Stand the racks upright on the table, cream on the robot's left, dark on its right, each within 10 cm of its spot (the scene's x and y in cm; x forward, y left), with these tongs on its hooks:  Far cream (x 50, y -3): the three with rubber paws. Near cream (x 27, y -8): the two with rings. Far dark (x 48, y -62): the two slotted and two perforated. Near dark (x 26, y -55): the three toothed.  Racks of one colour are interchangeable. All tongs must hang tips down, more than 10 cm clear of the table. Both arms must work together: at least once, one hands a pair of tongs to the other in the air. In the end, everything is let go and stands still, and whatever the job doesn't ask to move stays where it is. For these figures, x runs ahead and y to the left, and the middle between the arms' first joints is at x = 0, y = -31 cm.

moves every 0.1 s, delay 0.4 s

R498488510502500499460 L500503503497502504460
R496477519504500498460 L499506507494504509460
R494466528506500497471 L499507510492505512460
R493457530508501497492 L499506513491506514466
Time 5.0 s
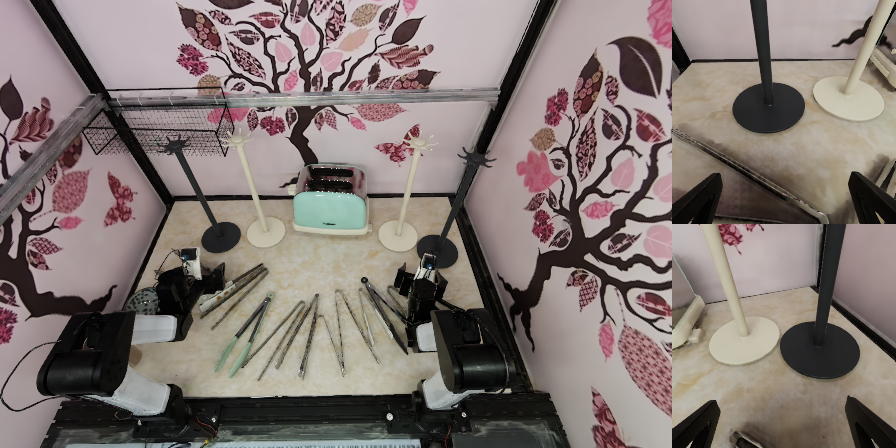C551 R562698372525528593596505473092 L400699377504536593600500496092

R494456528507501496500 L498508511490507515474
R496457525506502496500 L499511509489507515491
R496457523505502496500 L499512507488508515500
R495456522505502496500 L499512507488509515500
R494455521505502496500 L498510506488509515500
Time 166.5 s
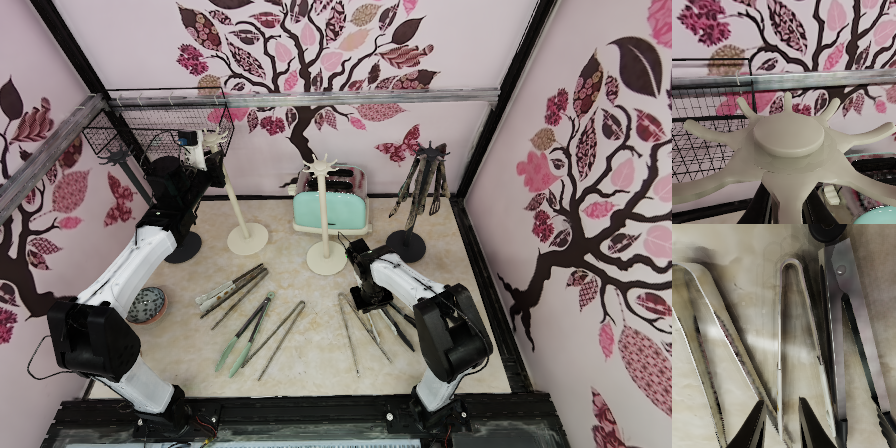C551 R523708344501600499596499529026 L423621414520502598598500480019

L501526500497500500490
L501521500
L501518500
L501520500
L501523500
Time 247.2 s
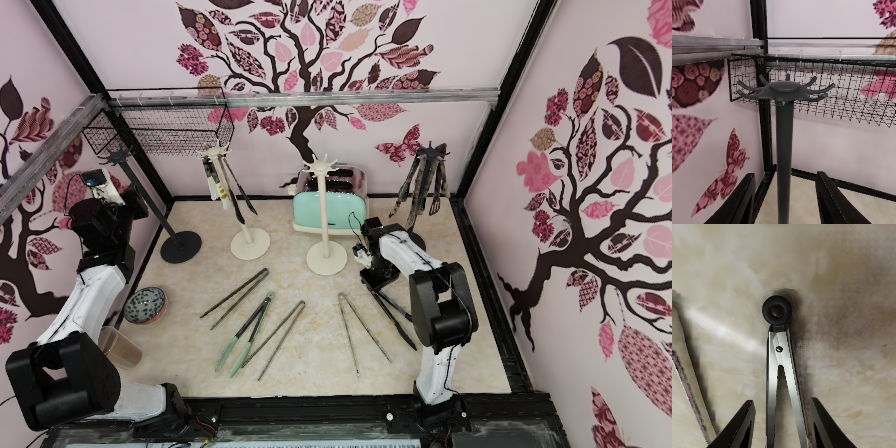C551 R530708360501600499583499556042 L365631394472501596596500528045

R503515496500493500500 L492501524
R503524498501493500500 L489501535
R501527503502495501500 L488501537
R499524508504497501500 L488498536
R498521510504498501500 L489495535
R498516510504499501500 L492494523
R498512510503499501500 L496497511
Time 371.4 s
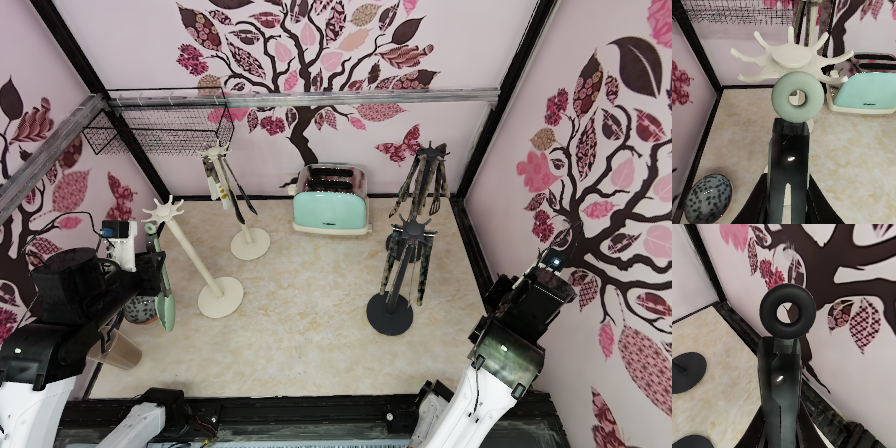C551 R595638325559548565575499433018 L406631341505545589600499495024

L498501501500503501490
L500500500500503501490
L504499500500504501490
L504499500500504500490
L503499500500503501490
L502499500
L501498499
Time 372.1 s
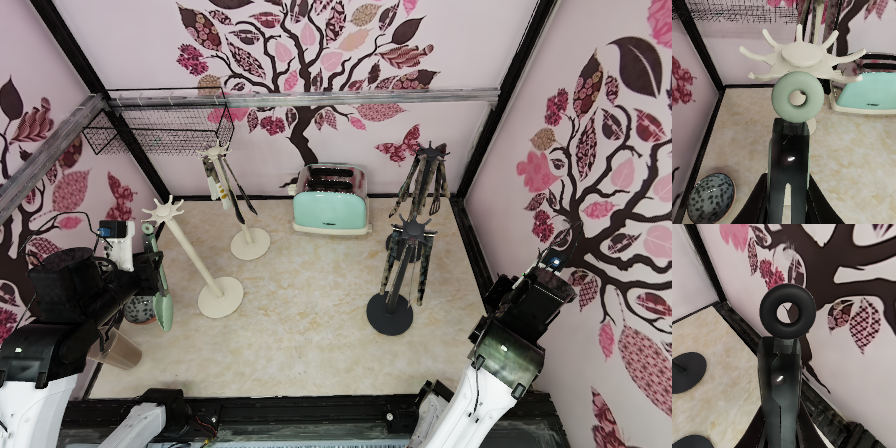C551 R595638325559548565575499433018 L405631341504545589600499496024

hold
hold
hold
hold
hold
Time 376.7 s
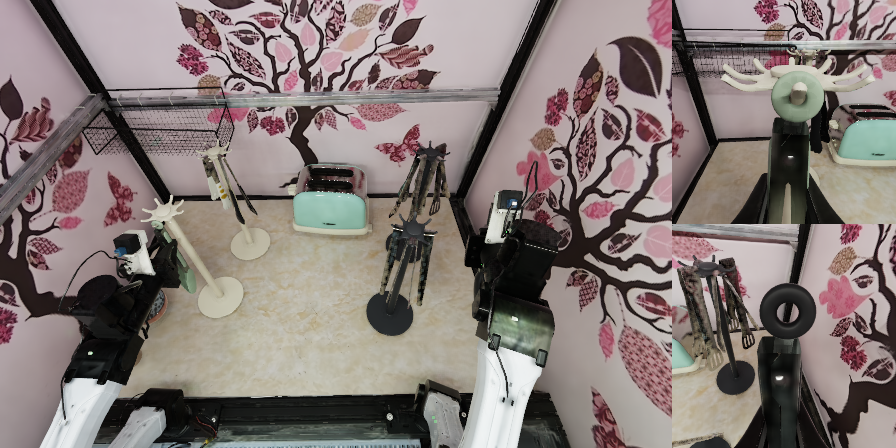C551 R577618346528536589596486475018 L406635353507505600600500493024

R465472521507483492490 L509499501502521501490
R464474521507483493490 L509499501501522501490
R462476521507483493490 L509499501501522501490
R460479521506483494490 L509499499501517501490
R458481519506484495490 L509498497501512501490
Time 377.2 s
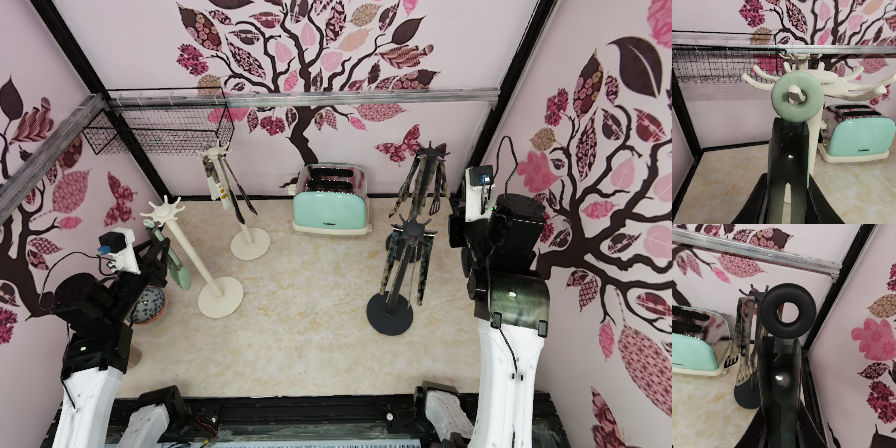C551 R565610356510531595598479496018 L402635354521502598598499479024

R456481519505483495490 L508498496500507501490
R469484512505488497490 L506499497500505501490
R469486510504489498490 L504499498500503501522
R465489509503488498490 L503499498500503501522
R455489511503485498490 L502499498500502501520
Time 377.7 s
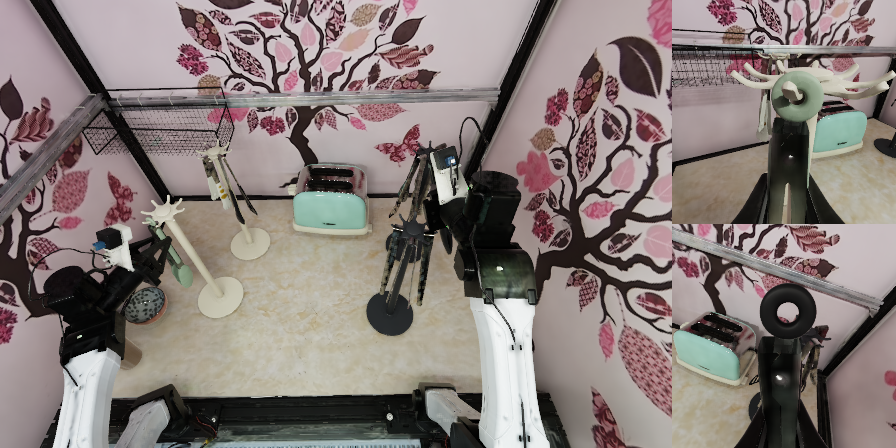C551 R549605366490528595594472518018 L403635355539502592592499461024

R467491509503489499490
R467494507501489500490
R464494505501489501490
R454493504501486501490
R464496503500489501490
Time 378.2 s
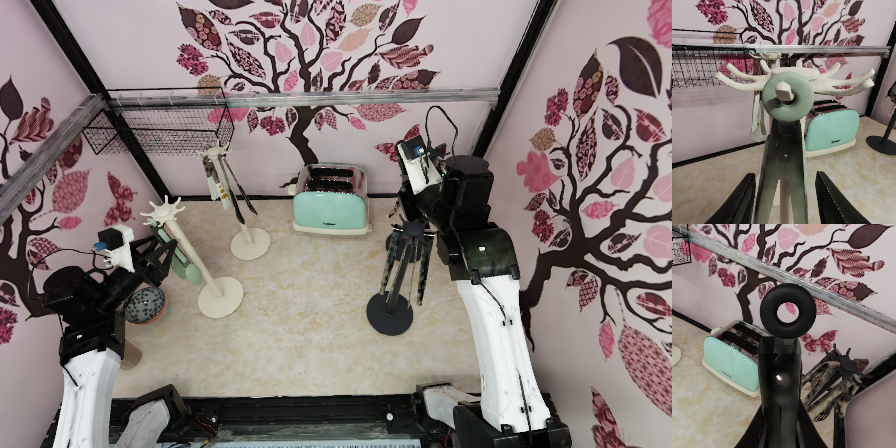C551 R535603371474528593589469534018 L404635355542502591591499458044

R465498502499490501490 L496500493
R463498500499490502490 L492500485
R455500498498488502490 L491500477
R467501498498491502490 L497500481
R467502498496492502490 L499504481499503499500
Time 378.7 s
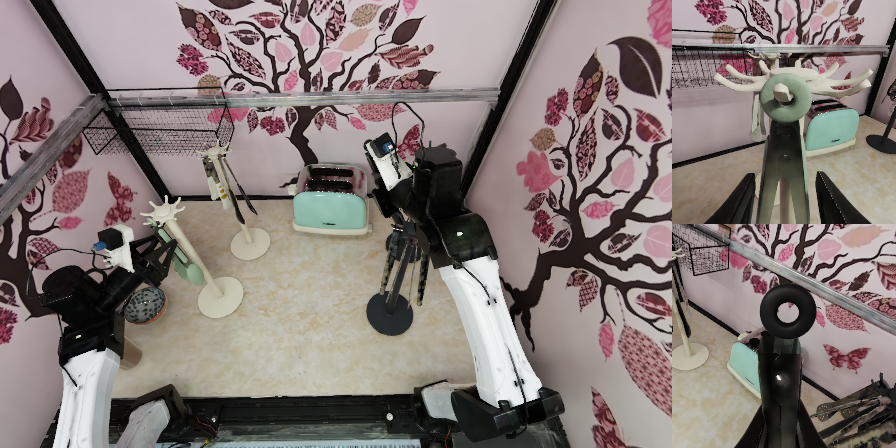C551 R521604373462530587583470547018 L404635355542502591591499458045

R464503496496491503490 L498508480498504499500
R455503494495489503490 L494509477497503498500
R466505495495492502490 L498510482497503498500
R467506495495493502490 L501511482497505498500
R465507493494492502490 L500510480497505498500
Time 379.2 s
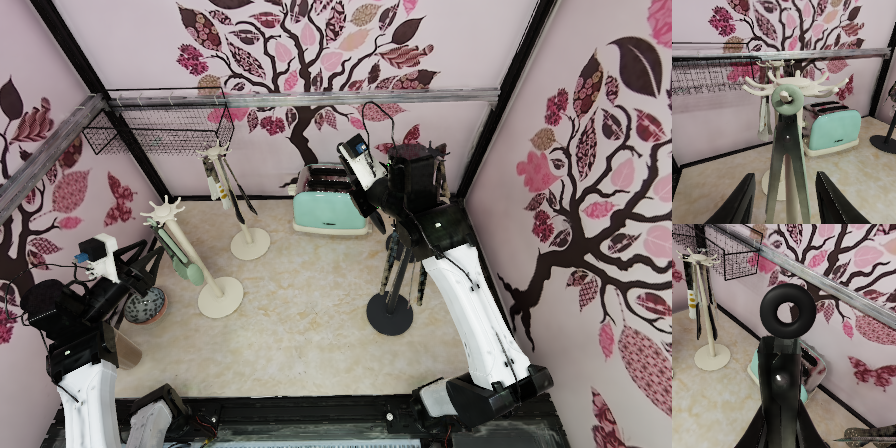C551 R507606373451532581577472558018 L400632347539500592592502461045

R457508491494491502490 L494511477497503497500
R467506493495493502490 L499510482497504497500
R468509492494493502490 L506508489498506498500
R466508491494493502490 L509508495498506498500
R458508488494492502490 L506506498499504498500
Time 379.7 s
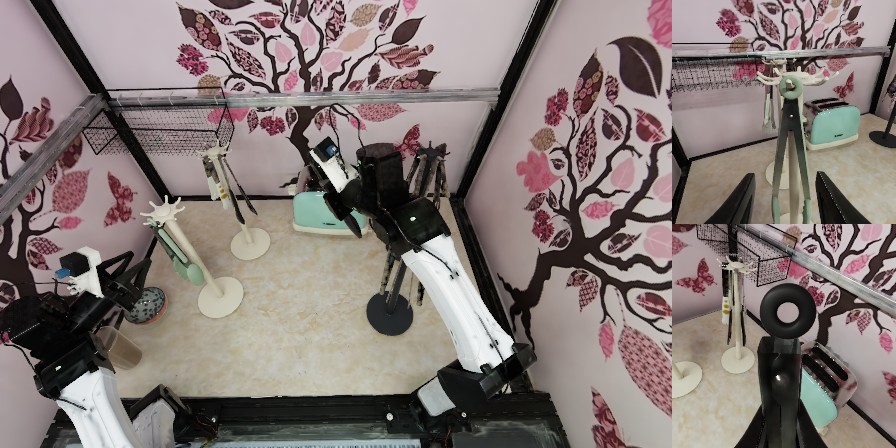C551 R492608372441535573570477568018 L396632340538501592592503462045

R466507490495493501490 L505506499499503498500
R468509490494494501490 L503505499
R467509489494495501490 L502505500
R460509486494493502490 L501505500
R468509488495495501490 L500504500
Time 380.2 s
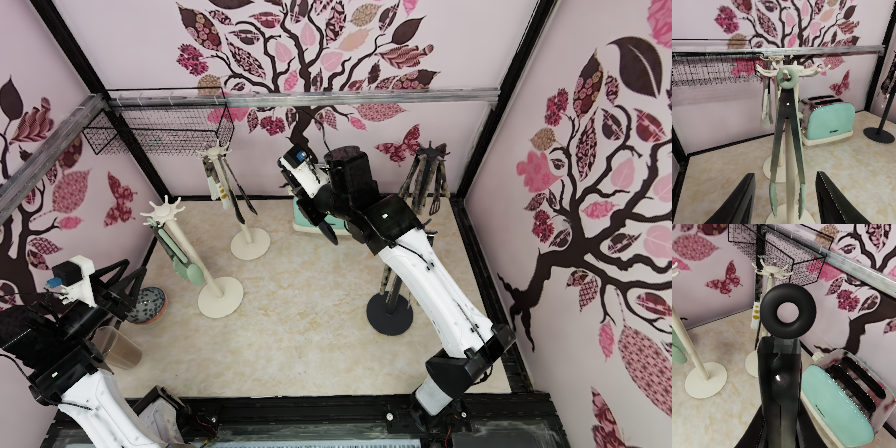C551 R477612369433538564562482576018 L395633336540501591591502459045

R470510489495496501490 L500502500
R468509489495496501490
R460508485495494501490
R469507488496496501490
R471510488495497500490
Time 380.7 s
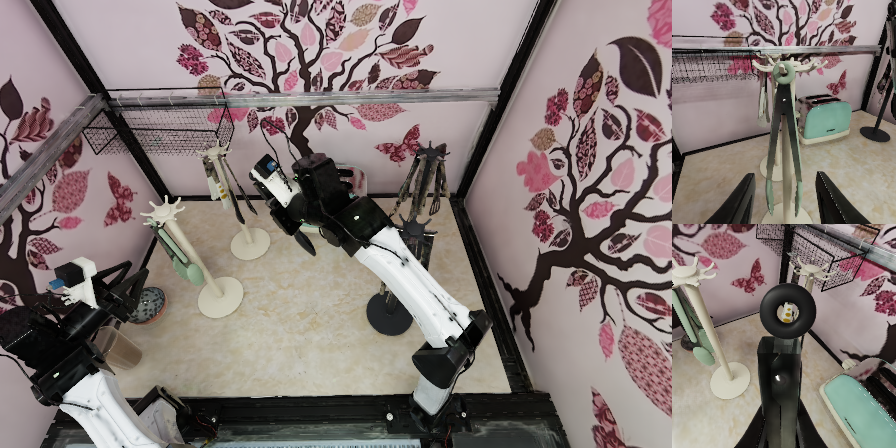C551 R464617365428542555555487582018 L396635336542502591591501458045

R470511487495497501490
R463512483495496501490
R470511486496497500490
R470510487496498501490
R472507488497498502490
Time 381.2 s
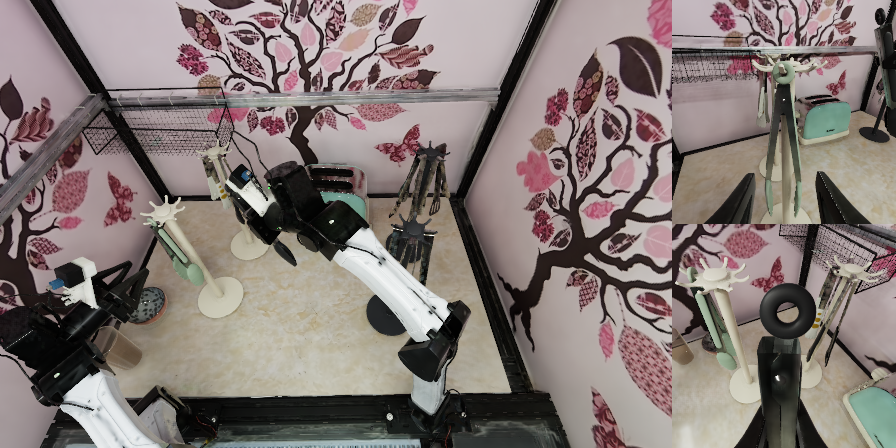C551 R451620360424544548549491587018 L396634336542501591591500458045

R471506487497498502490
R471505487497498502490
R479502493
R483501498
R485500500499501501490
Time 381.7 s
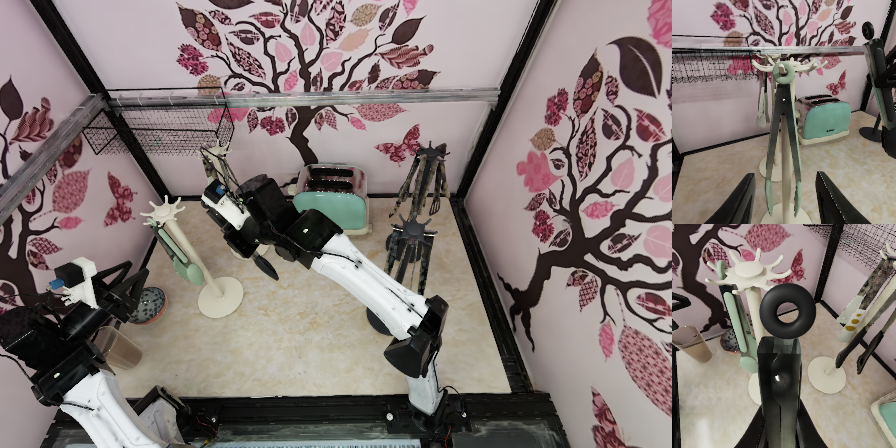C551 R439625353422547540544496590018 L396635336542501591591500458045

R484500501
R485504499
R488507498
R489508499498500499490
R489506499
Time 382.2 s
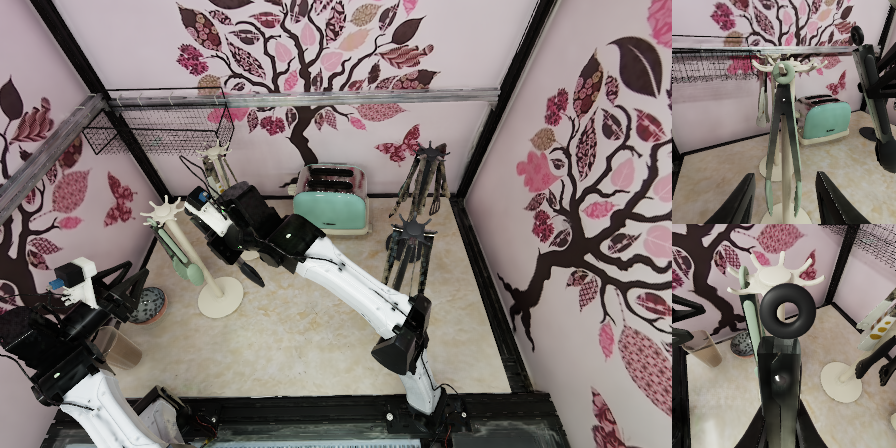C551 R431626351420546538542498591018 L396635336542501591591500458045

R490506499
R492505498
R494505497
R496504498
R497504498
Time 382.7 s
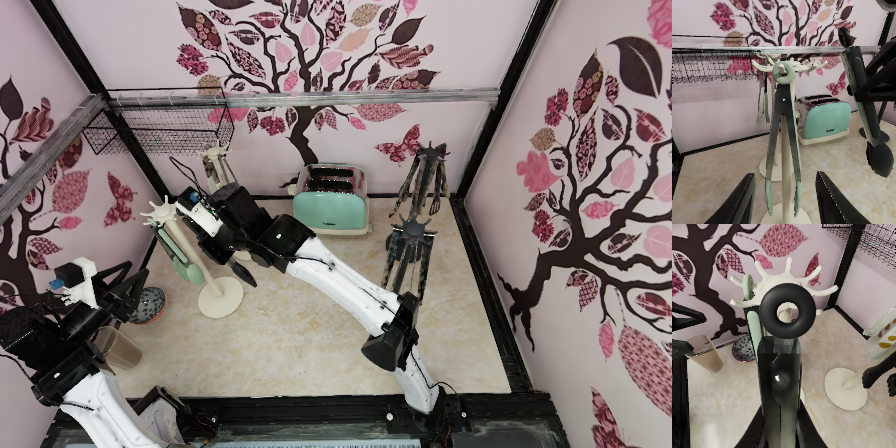C551 R427627351419546537541499591018 L396635336542501591591500458045

R497504499
R497505499
R498504499
R499503499
hold
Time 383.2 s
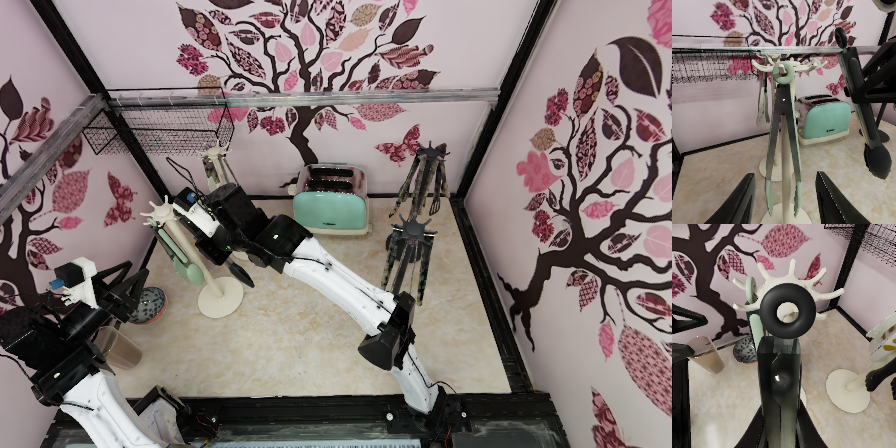C551 R426628351419546537541499591018 L396635336542501591591500458045

hold
hold
hold
hold
hold
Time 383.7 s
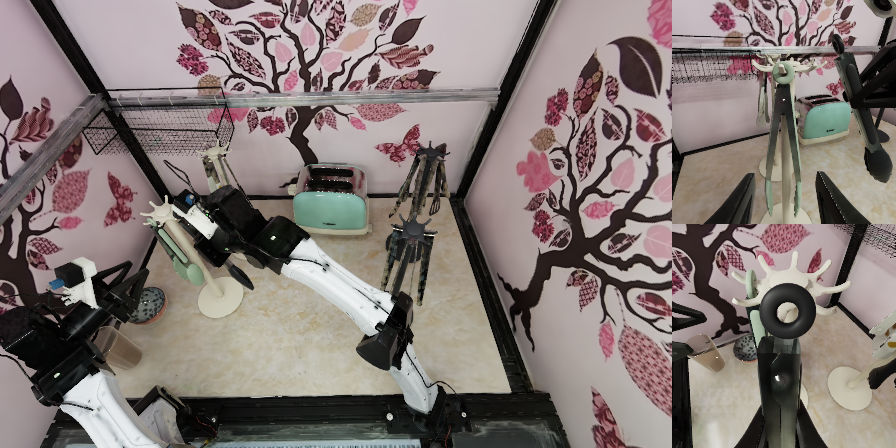C551 R425629350420547537541500591018 L396635336542501591591500458045

R498502499500503500490
R497504498500508500490
R496504497500509500490
R496506498500511500490
R497506501501513501490
R499506504501512501490
R501503505501509501490
R502495506501506502490
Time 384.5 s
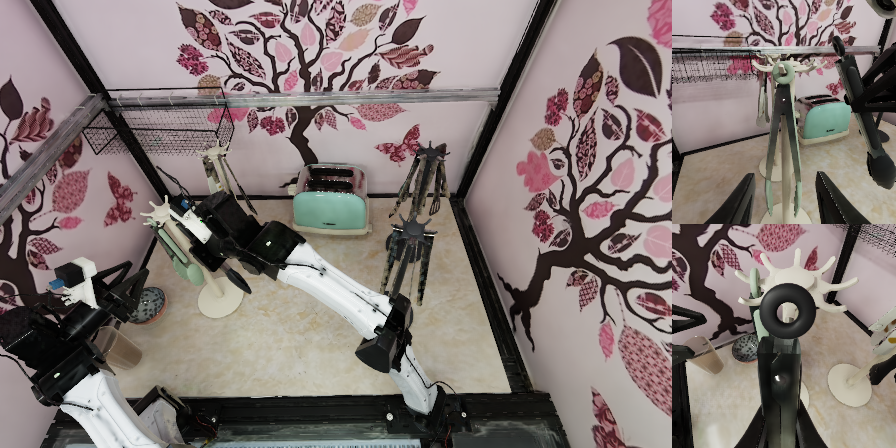C551 R424630348422548541546500589018 L396635336542501591591500458045

R503493506502504503490
R502493504502503503490
R501494504501502502490
R502494502
R501494501
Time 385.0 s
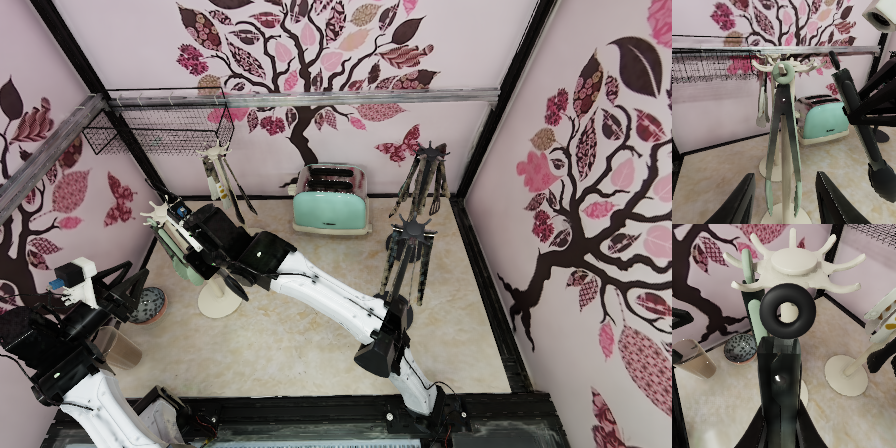C551 R423633348427549547554499584018 L396635336542501591591500458045

R501494500
R501494500
R501494500
R501494500
R501495500
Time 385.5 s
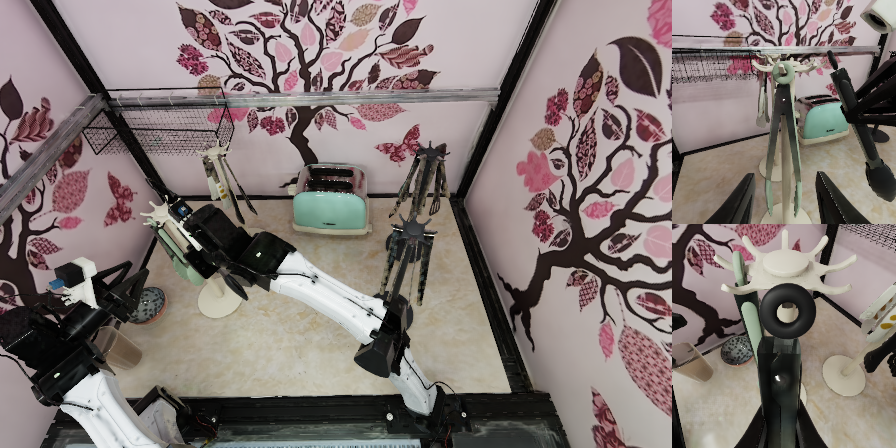C551 R423633349428549549556499583018 L396635336542501591591500458045

R501497500
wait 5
R498503501
R496505502
R494507503
R492509504
R490513505
R488518506
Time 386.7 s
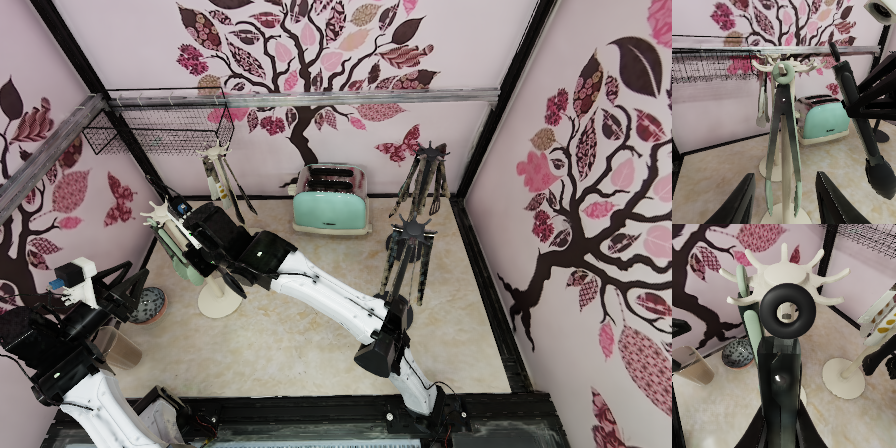C551 R423631349427547550556499583018 L396635336542501591591500458045

R487523507
R487522506
R489518505
R492514504
R493512503
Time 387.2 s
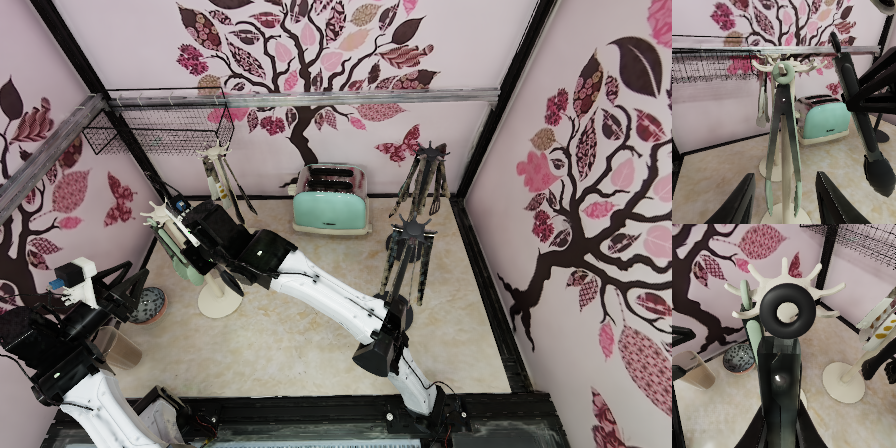C551 R422629349426545550556499583018 L396635336542501591591500458045

R493512503
R493512503
R494512503
R495512502
R497512501
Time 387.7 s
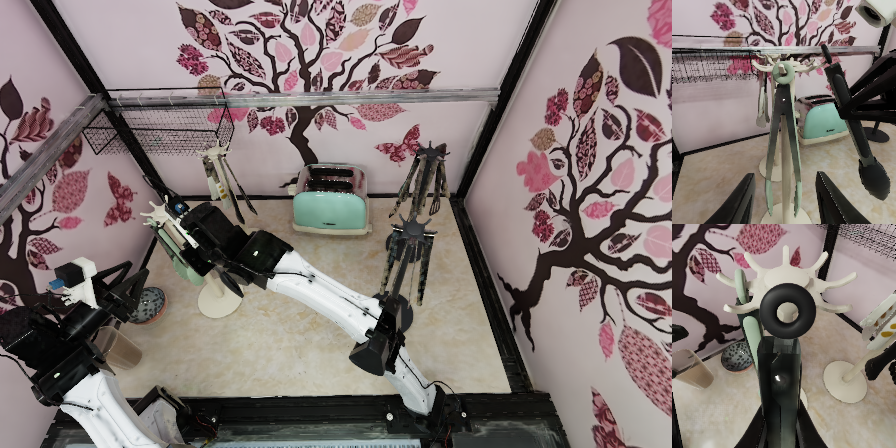C551 R421631350427546550556499583018 L396635336542501591591500458045

R499512501
R500510500
R501508500
R502502499
R503497499
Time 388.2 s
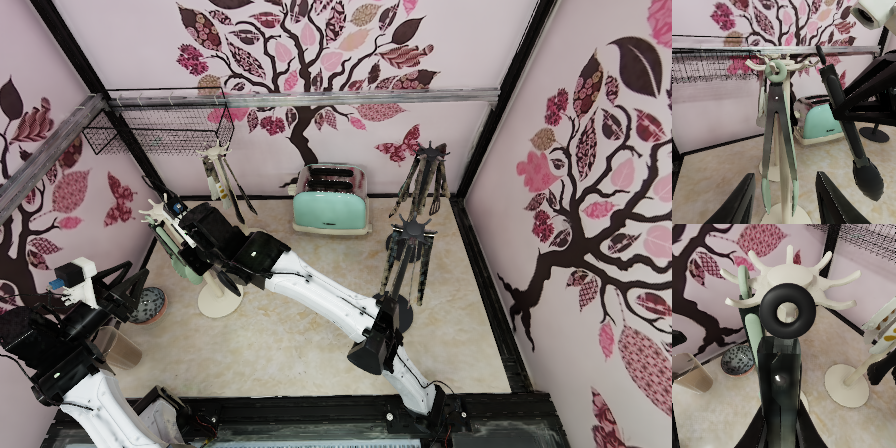C551 R420632351426545550556499583018 L396635336542501591591500458045

R503497499
R503497499
R503496499
R503497499
R503496499
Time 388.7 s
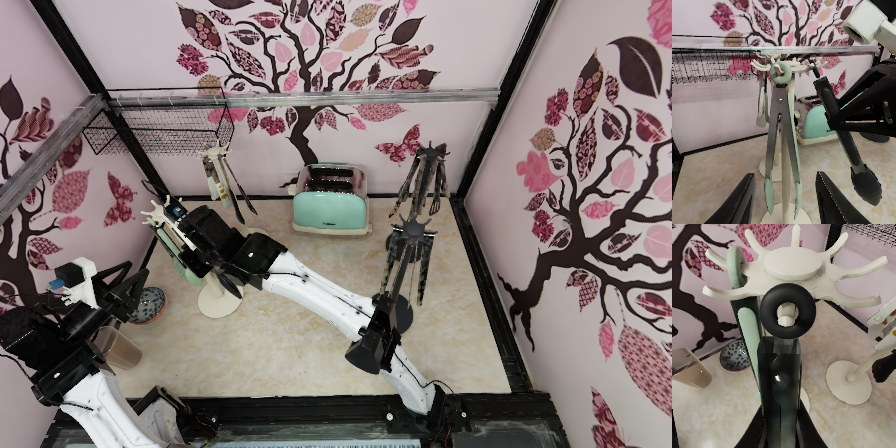C551 R419635351427548549556499583018 L396635336542501591591500458045

R503497499
R503497499
R503497499
R503497499
R503497499
R502497500
R501497500
R500497500
R500497501
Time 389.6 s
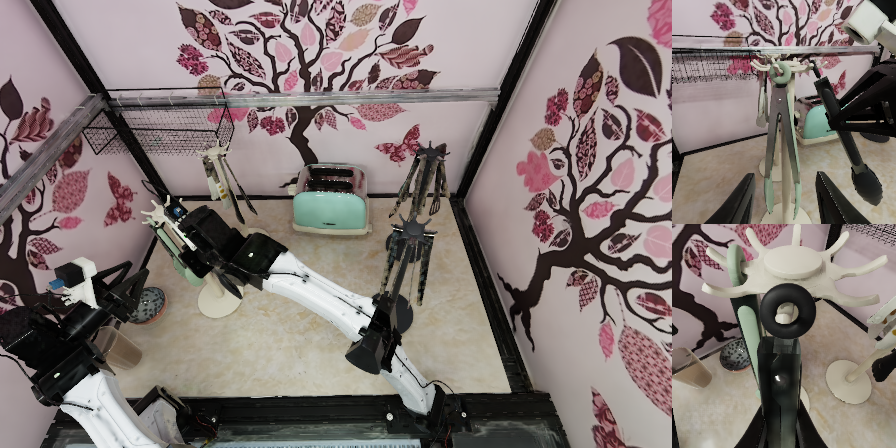C551 R419635351427548549556499583018 L396635336542501591591500458045

R497498502503502504490
R494498503506505508490
R491498505508507511490
R488497507509509512490
R484497508510508515490
R484497508511505517490
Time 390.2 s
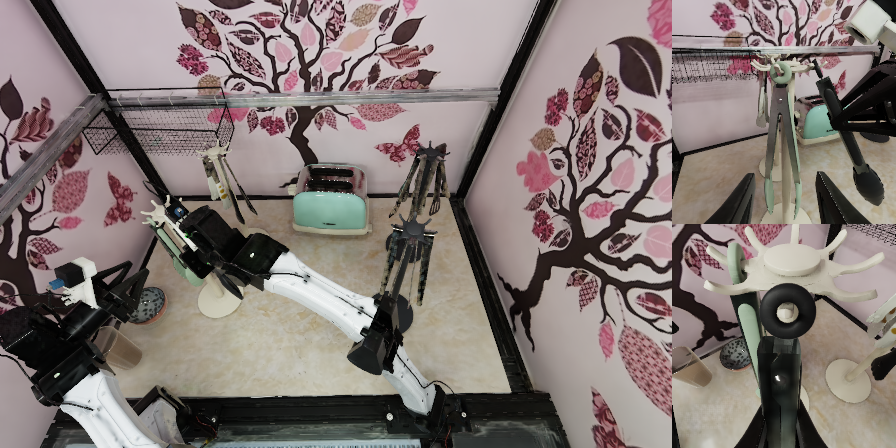C551 R420635350427547550556499583018 L396635336542501591591500458045

R484496508513503518490
R484496509513502518490
R484495509514502518490
R484495509514502518490
R488495506511501514490
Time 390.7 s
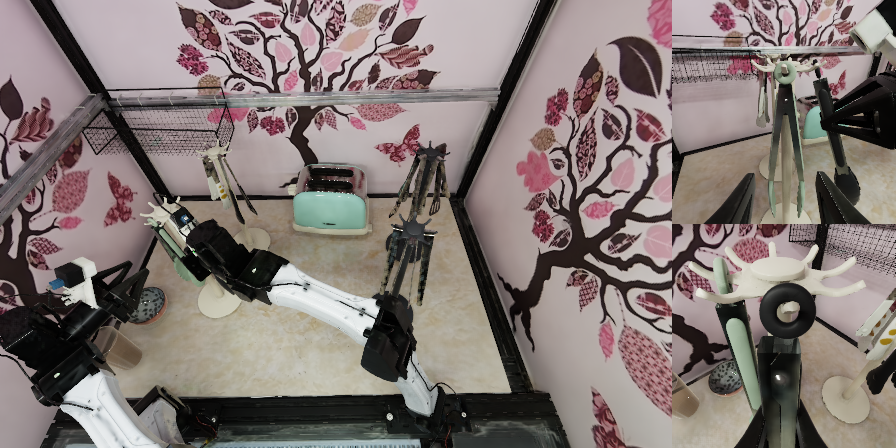C551 R418636353425531559562499579018 L396635336542501591591500458045

R490495504508501510490
R491496503505501507525
R491499502504501505525
R491501502503501505520
R491505501502501503500
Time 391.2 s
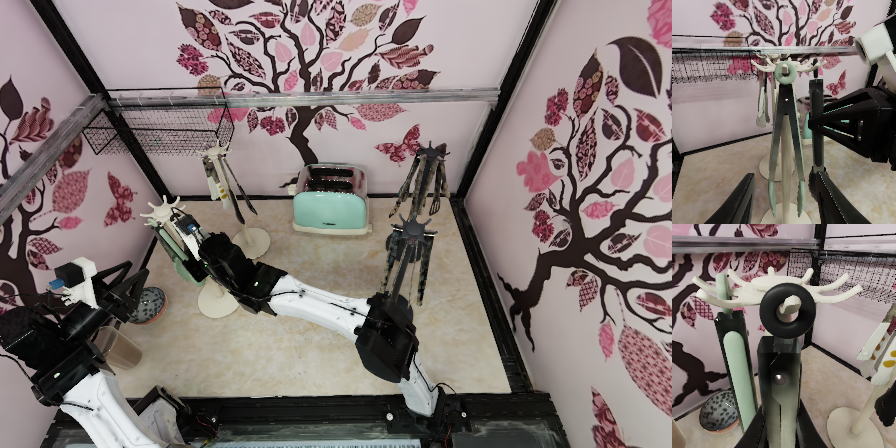C551 R415636355422511562562499578018 L396635336542501591591500458045

R492511502
R493513501
R496509499
R498503498
R511499489
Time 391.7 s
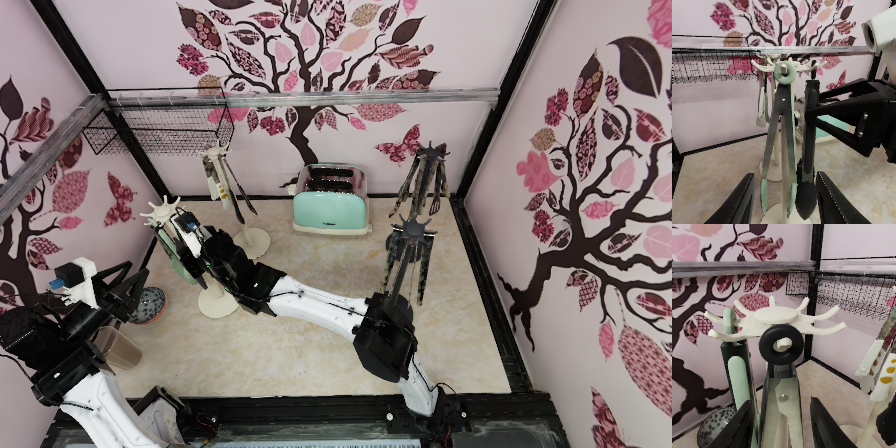C551 R414632356423503563563500577042 L396635336542501591591500458045

R523499481
R531497475
R533481474501499503500
R530468478503500507500
R522469486503500507500
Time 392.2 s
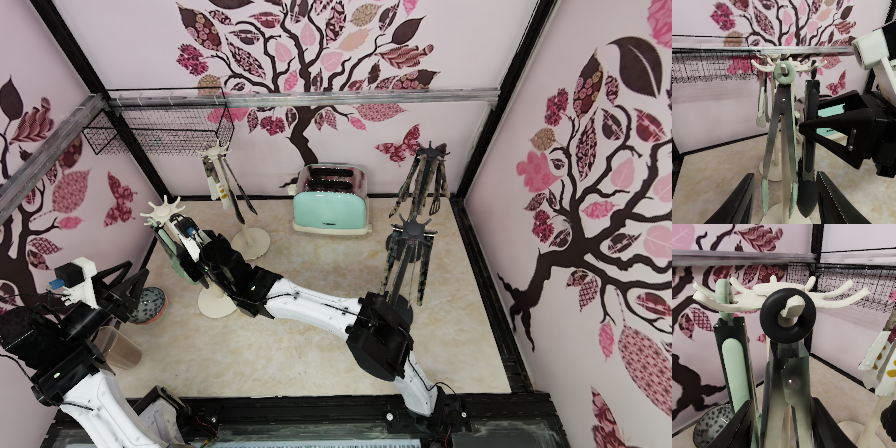C551 R413638356423505564564499577042 L396635336542501591591500458045

R519478489502500505500
R516486491
R517490490
R516486490
R515483490501500503500
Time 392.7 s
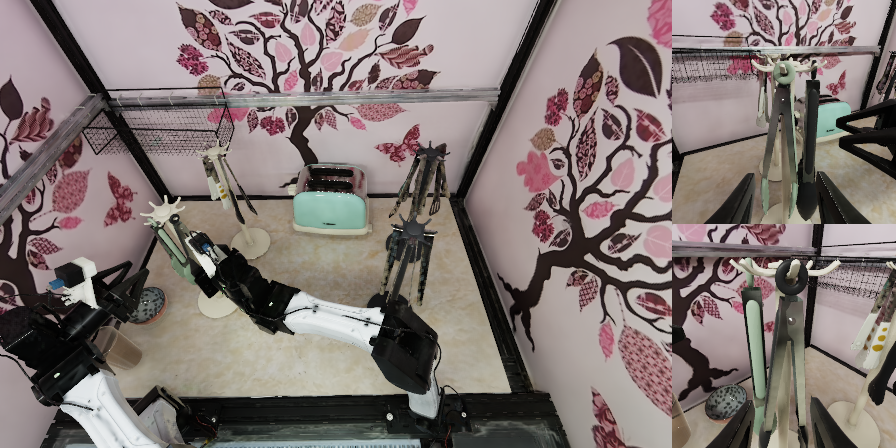C551 R422638348423506563563498578042 L396635336542501591591500458045

R515482491501500503500
R515484491501500503500
R515486491
R512487493
R509487495
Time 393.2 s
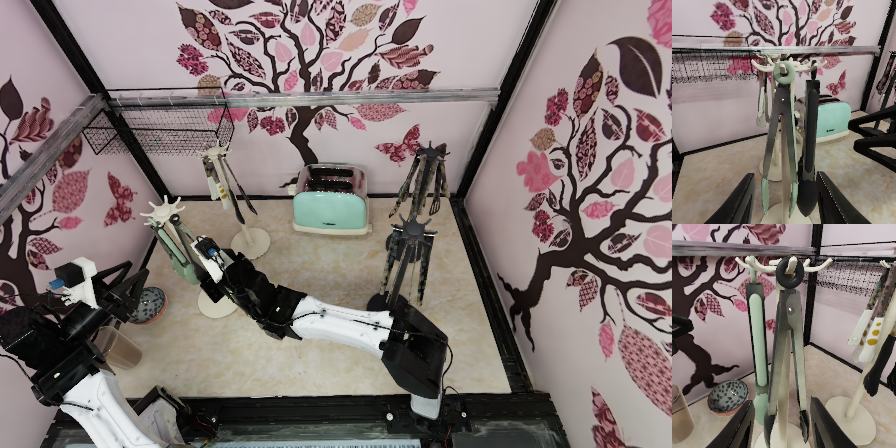C551 R425639345423506563563498578042 L396635336542501591591500458045

R508487497
R508487497
R508488497
R508488497
R506488498
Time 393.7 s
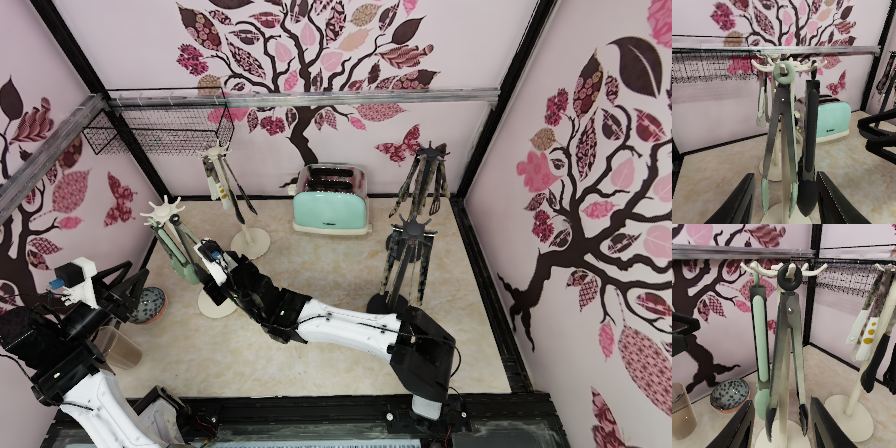C551 R427638343422506563563498578042 L396635336542501591591500458045

R504492499
R501498500
R500502500
R499503500
R499503500
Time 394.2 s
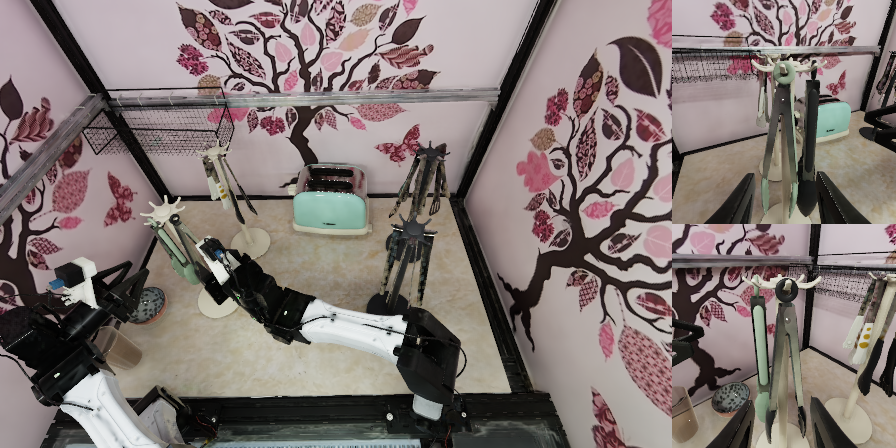C551 R429635343422503563563499578042 L396635336542501591591500458045

R499503500
R499503501
R500503501
R499503500
R499503500
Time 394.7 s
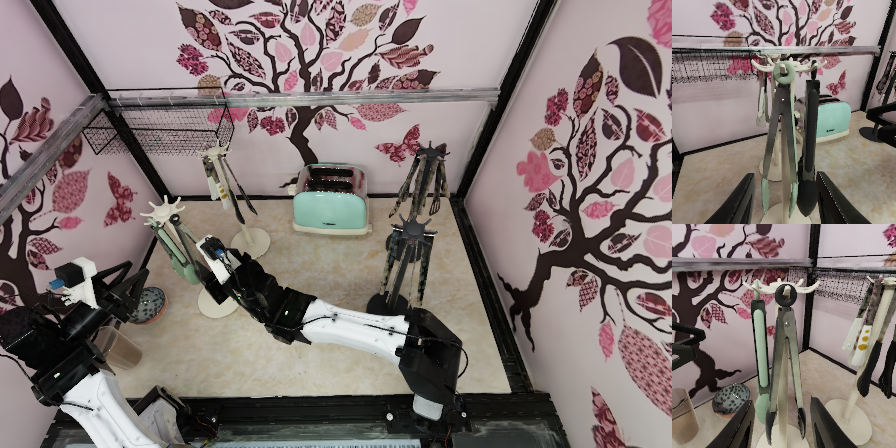C551 R429634343422503563563499578042 L396635336542501591591500458045

R500503500
R500502500
R500502501
R499502501
hold
